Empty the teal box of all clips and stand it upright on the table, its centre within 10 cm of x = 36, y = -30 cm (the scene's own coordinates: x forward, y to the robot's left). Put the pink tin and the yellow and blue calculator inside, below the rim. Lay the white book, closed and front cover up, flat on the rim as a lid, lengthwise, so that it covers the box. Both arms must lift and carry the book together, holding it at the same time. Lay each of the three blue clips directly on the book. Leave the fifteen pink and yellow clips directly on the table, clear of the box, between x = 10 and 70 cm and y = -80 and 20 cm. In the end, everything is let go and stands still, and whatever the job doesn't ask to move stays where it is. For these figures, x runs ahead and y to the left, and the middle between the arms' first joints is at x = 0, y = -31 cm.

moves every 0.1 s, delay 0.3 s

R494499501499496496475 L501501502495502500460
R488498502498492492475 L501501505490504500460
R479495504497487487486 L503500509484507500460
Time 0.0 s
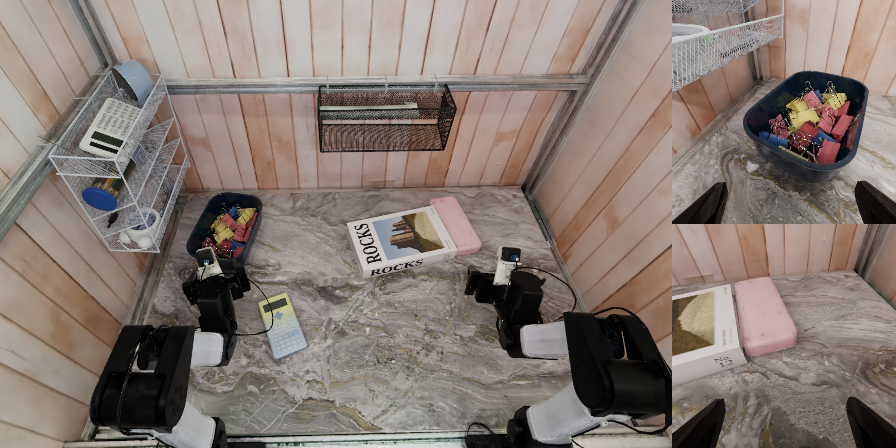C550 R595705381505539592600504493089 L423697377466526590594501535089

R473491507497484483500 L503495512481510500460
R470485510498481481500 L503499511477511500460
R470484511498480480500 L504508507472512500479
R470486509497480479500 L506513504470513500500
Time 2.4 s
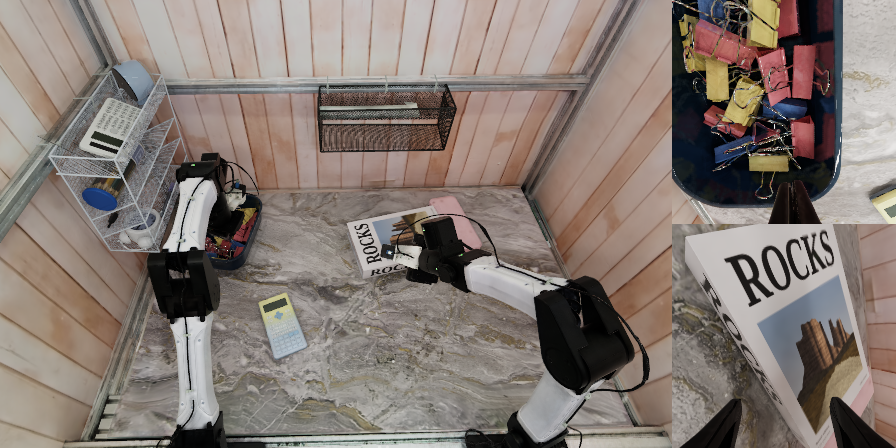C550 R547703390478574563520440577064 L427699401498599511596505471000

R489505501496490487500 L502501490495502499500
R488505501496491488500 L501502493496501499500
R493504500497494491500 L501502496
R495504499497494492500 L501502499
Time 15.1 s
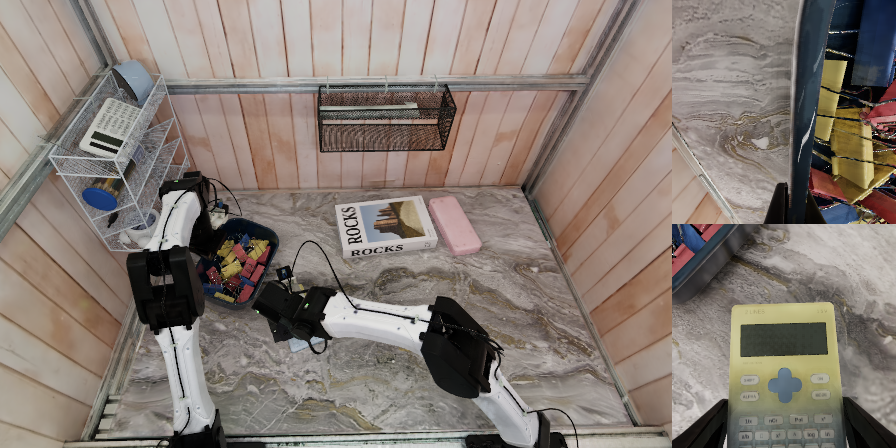C550 R475709352483585551593496537079 L414706390490599503596511473005

R524473508502488507490 L514481500505530509496
R522473508502487508490 L515480501507530509496
R521474508503487508490 L515480501508530509496
R521474508503486509490 L516478500511529510496
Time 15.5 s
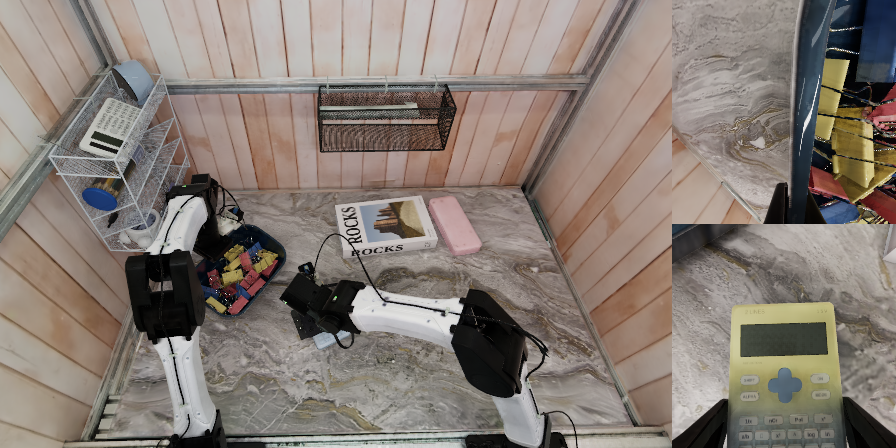C550 R489708352485586548591493541079 L418704388485599508585517449005

R521475507503486508490 L516476500513528510496
R521475507503486508490 L516474500515527511496
R520475507503486508490 L516473502516526510496
R521476507503485508490 L515472505518526510496
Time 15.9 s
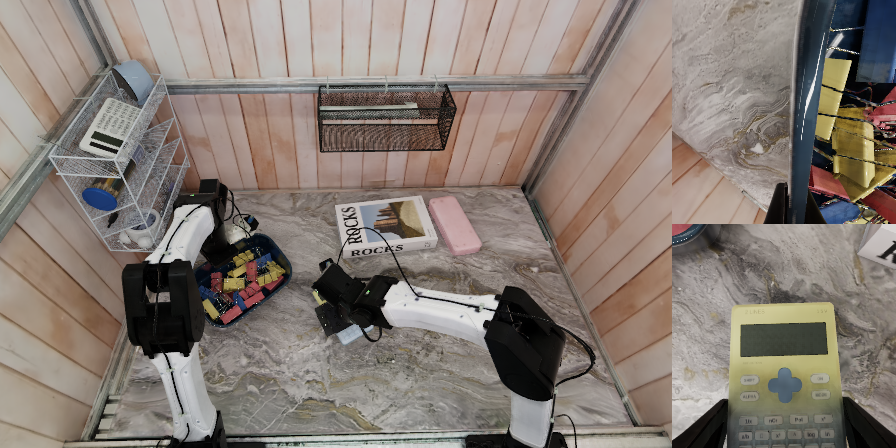C550 R503707354480587545587494549079 L424702385483597518564524427005

R522477507503485508490 L516471506519526509496
R522477507503485507490 L516471505521525508496
R521478506504485507490 L517471505521525507496
R521478505504484507490 L518472504522526506496
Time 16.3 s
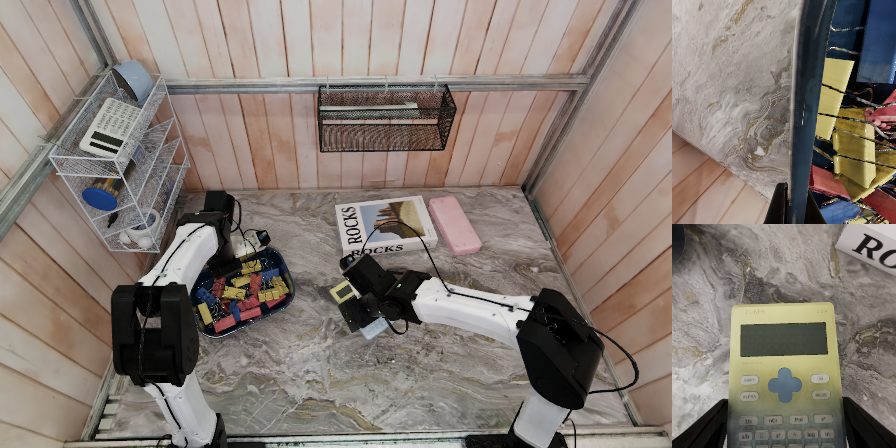C550 R513705356476587542583496556079 L429699380483594528546533417005

R522479504504484507490 L518472505522526504496
R522479505504484507490 L518473506521524504496
R522480504504484507490 L517475507519522503496
R522481503503483507490 L513478513516515502496
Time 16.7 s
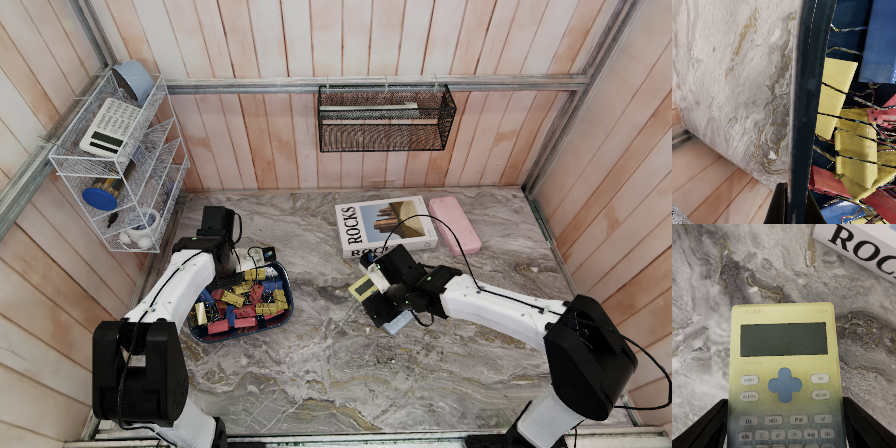C550 R526704359472587539577497563079 L434695374488588546521547414005

R523482502503483506490 L509480516513510501496
R524483500502483506490 L506481519511506501496
R524484498502482505490 L505482519511504500496
R524484497502482505490 L504482518511502500496
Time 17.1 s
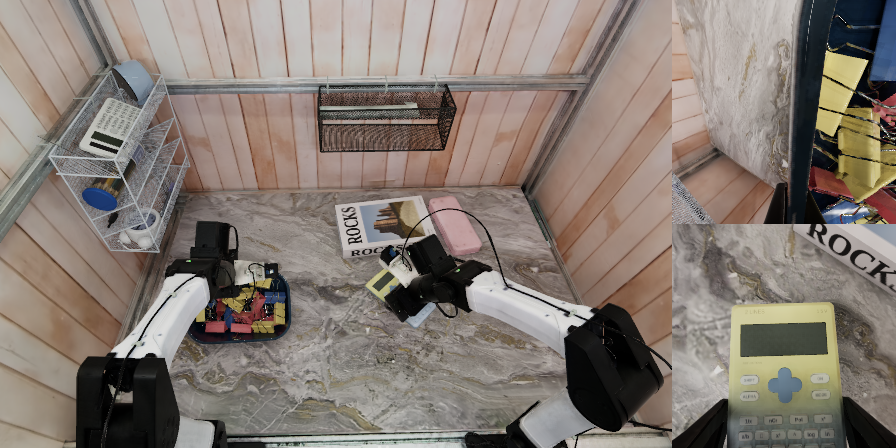C550 R537703362467587537572498569079 L437693371496584555505555417005

R524485496502482505490 L503482518511501500496
R523484496502482506490 L502482518511501500496
R523482497502482506490 L502482517510501500496
R522480499503482507490 L502484515509500500496
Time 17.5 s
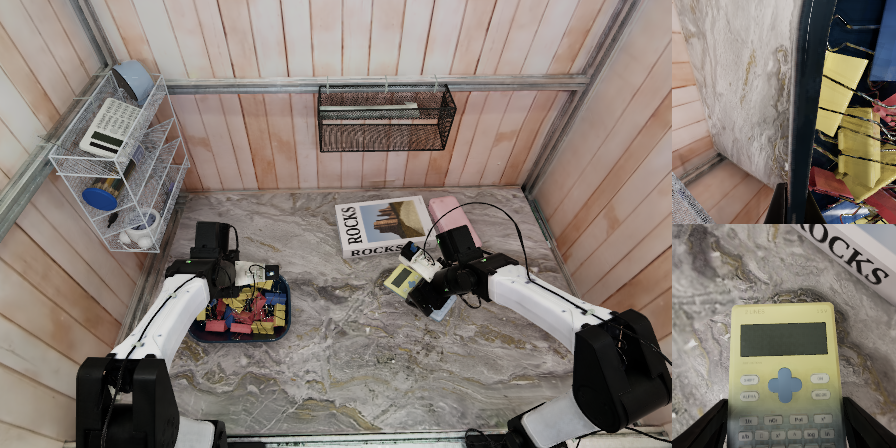C550 R549702364463587533566499575079 L438693371497583555502555417005

R522479501503482507490 L502486512507500500496
R521481502503482507490 L501489508505500499496
R521484501502482507490 L499491505503499500496
R521486499501482507490 L499493504
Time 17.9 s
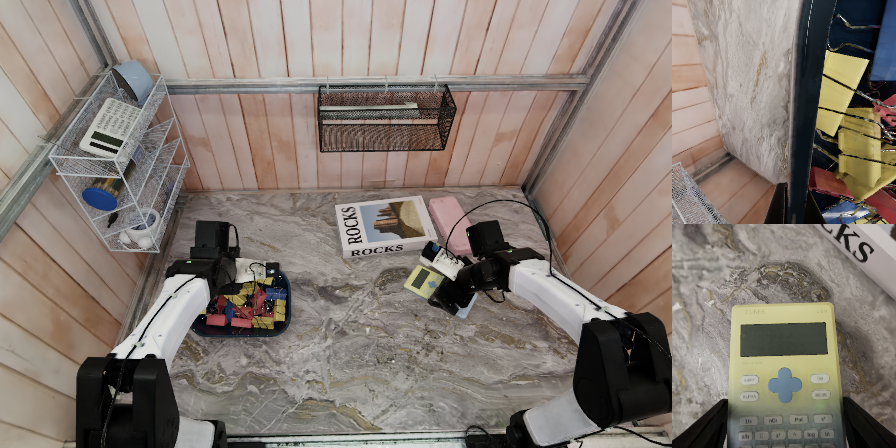C550 R560702364461587529559500581079 L438692373498581559501559419005

R520485499501483507490 L499493503
R510485497502485507490 L499494503
R506486496502486507490 L499494502
R504486496501488508490 L499496502
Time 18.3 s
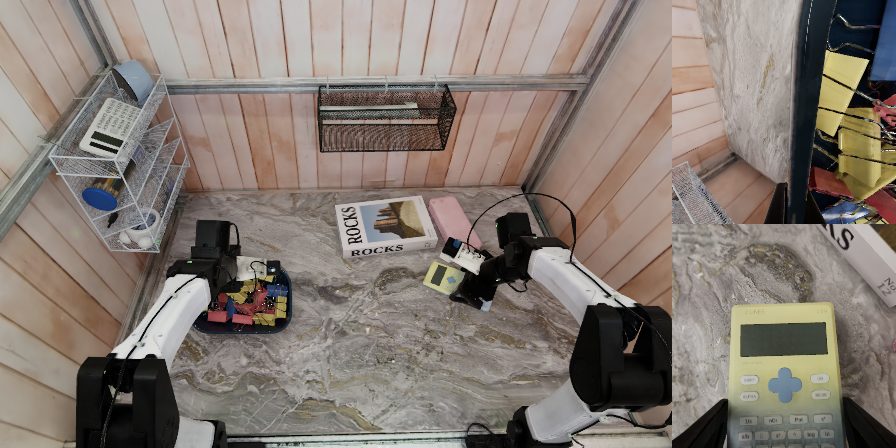C550 R571700367458587525551500586079 L439691375498579561501561421005

R505485499501489508490 L499498500
R505486500501491508490
R498486498501492508490
R496486497501493508490
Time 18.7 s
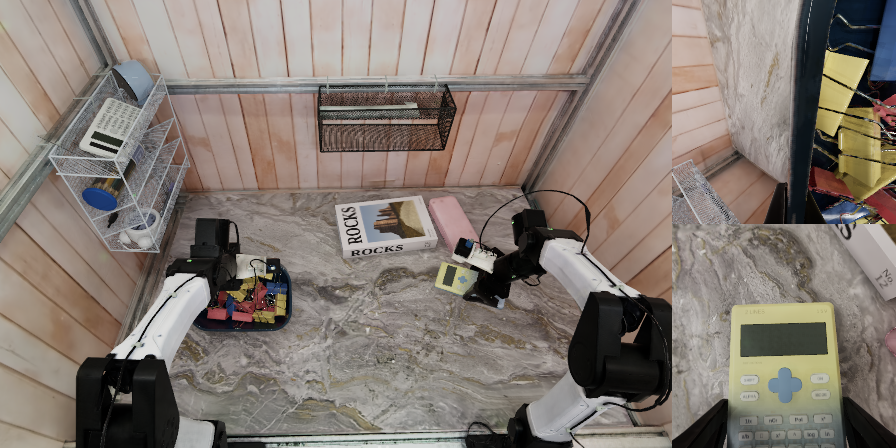C550 R579700367455587520541500591079 L438689375498578562501562422005

R496486497501494508490
R498486499501495508490
R499486500501495508490
R499486500501495508490
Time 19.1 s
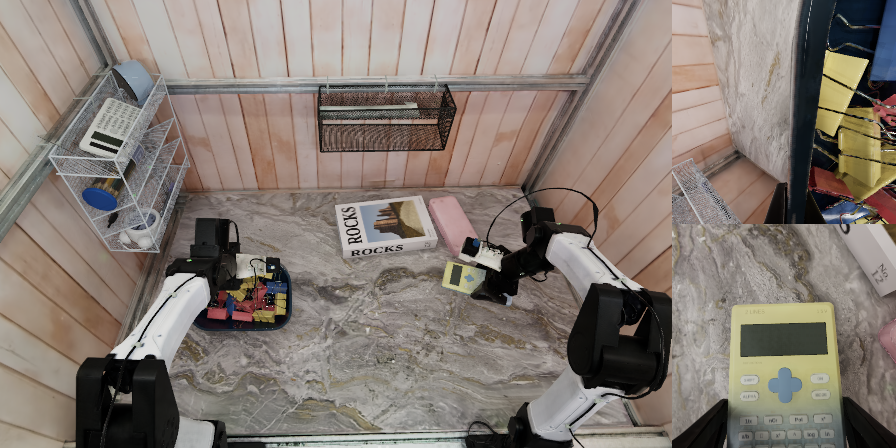C550 R582700368455587519537499593079 L438689375497578562501562422005

R497486499501496508490
R494486498501496509490
R491486498501497509490
R490486499501498509490
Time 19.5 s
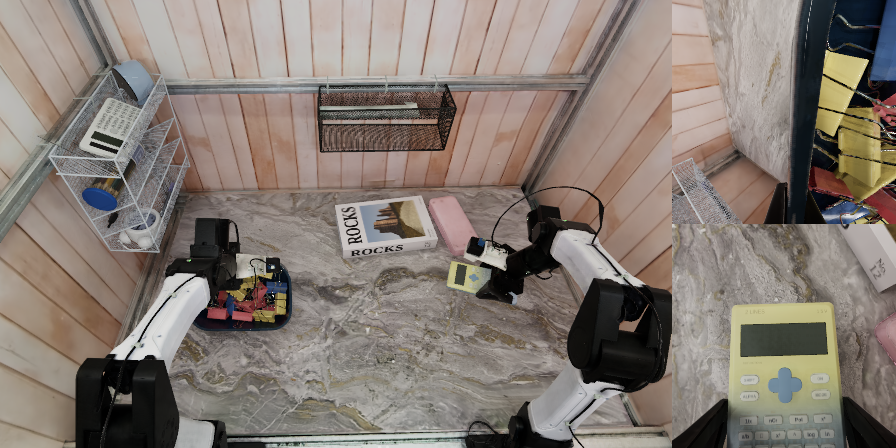C550 R586700369454587518534499594079 L438689375497578562501562422005

R490486499501498508490
R490486499501498508490
R491488499501499508490
R493492499500499506490
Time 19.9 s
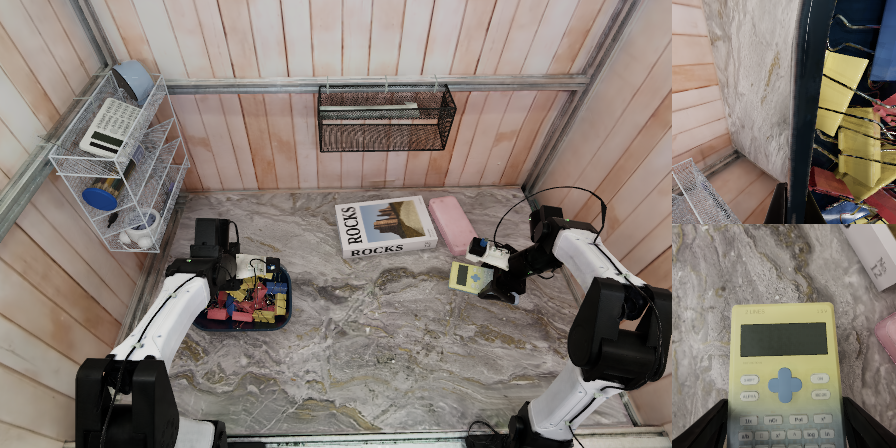C550 R586699368453587517533499594079 L438689375497578562501562422005

R495495499500500504490
R497497500
hold
hold
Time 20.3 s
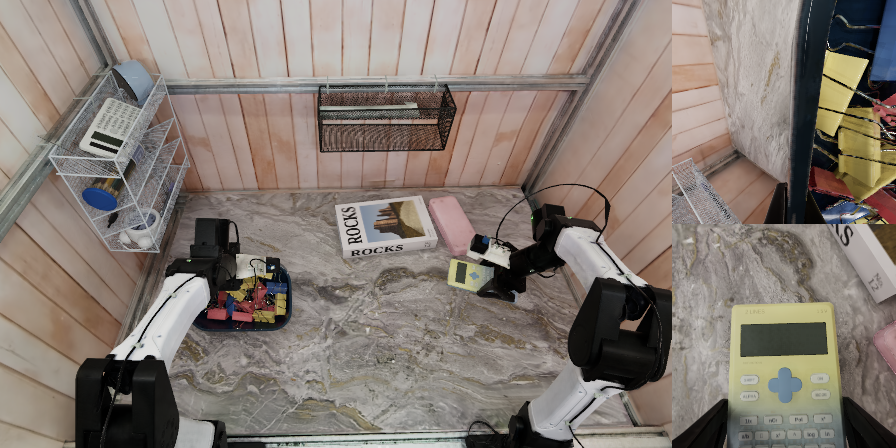C550 R584697368448584517532501595079 L438689375497578562501562422005

hold
hold
L500497498506500500496
L500495495512500500496
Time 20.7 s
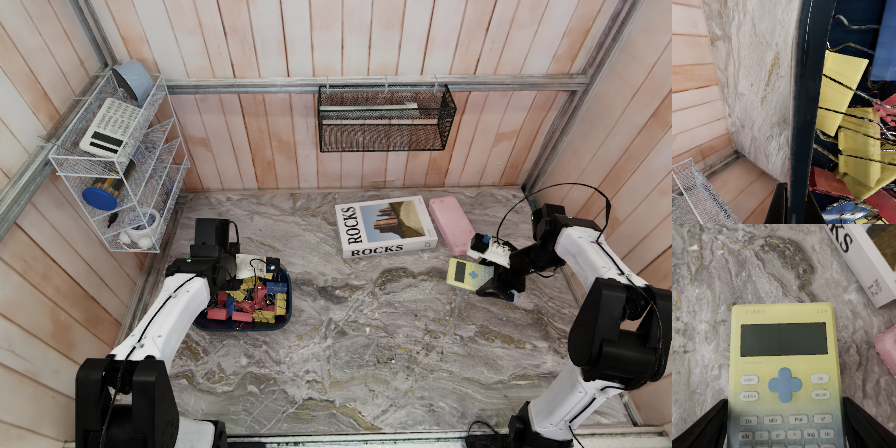C550 R584696368447583517532501595079 L438689375497578562501562422005

L500493491519500500496
L501493491523500500496
L501493494527500500496
L501490498530501501496
L501485501533501501496
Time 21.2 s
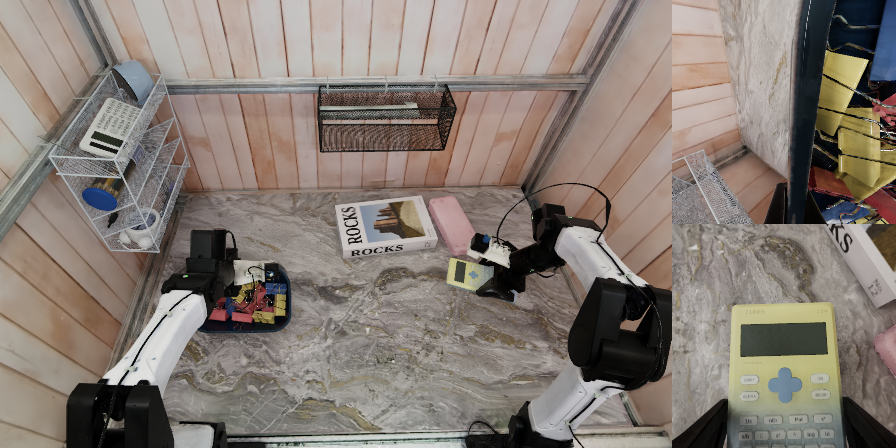C550 R584696368447583517532501595079 L438687372497573568501569427005

L501485501533500501496
L502487502532500501496
L502488502530500502496
L501489509525500502496
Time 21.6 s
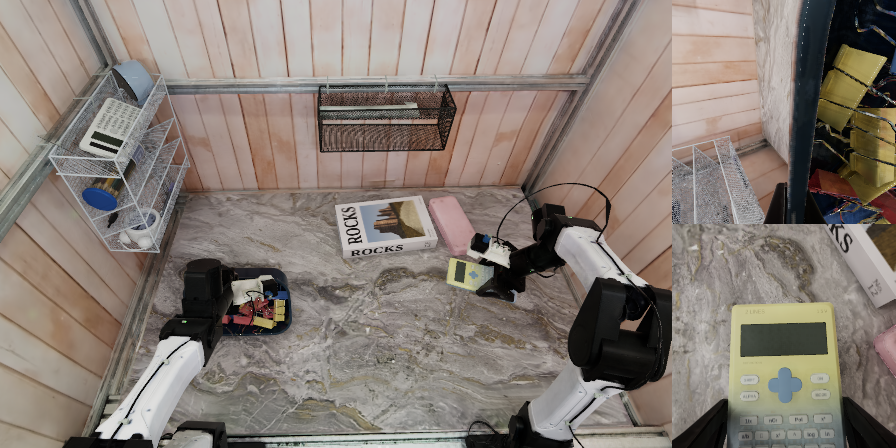C550 R584696368447583517532501595079 L438687367497552585502585448005

L500490515520500502496
L499490523516500502496
L499491525513500502496
L499492525511500502496
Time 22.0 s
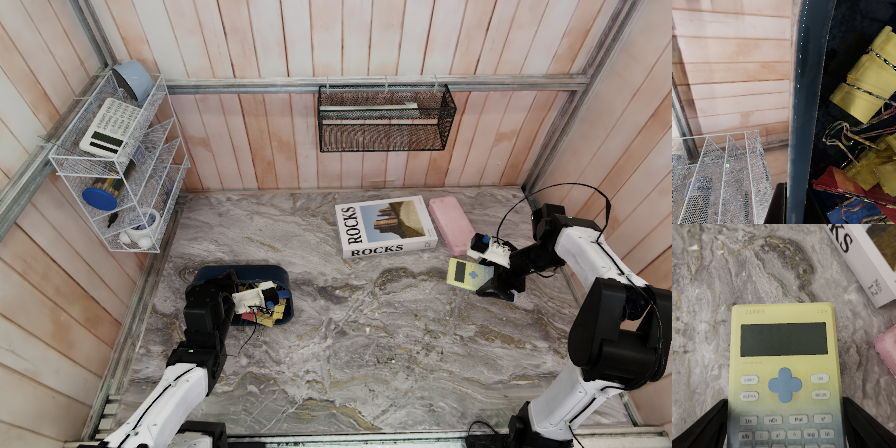C550 R584696368447583517532501595079 L439686367498531595501595469005

L499493526510500502496
L499494527509500502496
L499494527509500502496
L499494527509500502496
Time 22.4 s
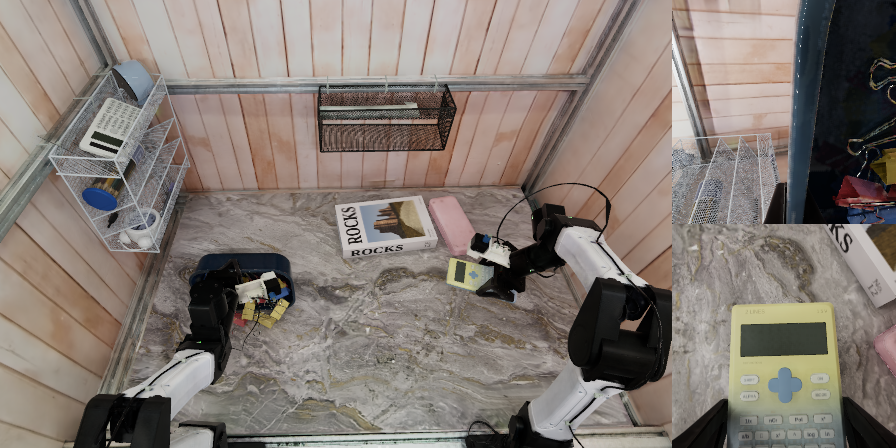C550 R584696368447583517532501595079 L439685373498523597501597477005

L498495526509500502496
L498495526509500502496
L497495525509500502496
L497496525509500501496
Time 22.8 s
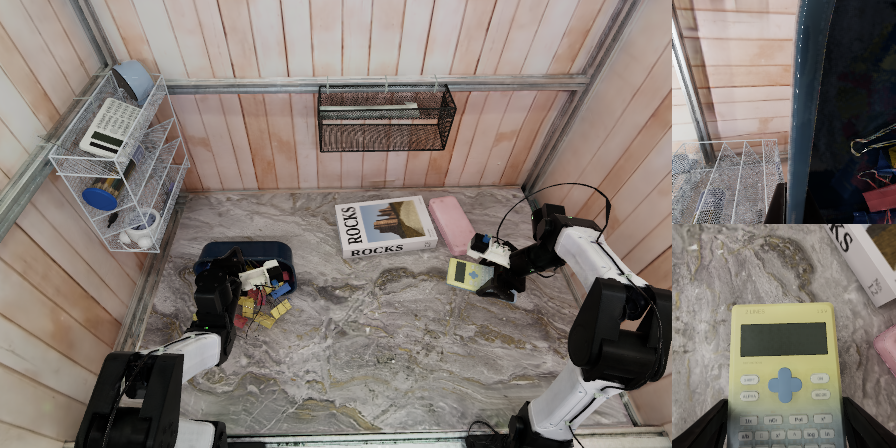C550 R584696368447583517532501595079 L439684382498518598501598482005

L497497525509500501496
L498497525509500501496
L498498524508500502496
L498500524508500502496
